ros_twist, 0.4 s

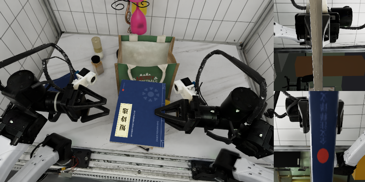R 68 -37 330, -1 100 0, -1 0 -100, 9. L 73 112 330, -1 -100 0, 0 0 100, 50. Camera -137 5 742, 54 5 -84, 9 -100 1

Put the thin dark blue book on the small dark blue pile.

right_twist: {linear: {x: -0.001, y: 0.001, z: -0.002}, angular: {x: 0.00, y: 0.00, z: -0.01}}
right_gripper: {position: 0.000}
left_twist: {linear: {x: 0.026, y: -0.023, z: 0.006}, angular: {x: -0.02, y: -0.04, z: 0.15}}
left_gripper: {position: 0.050}
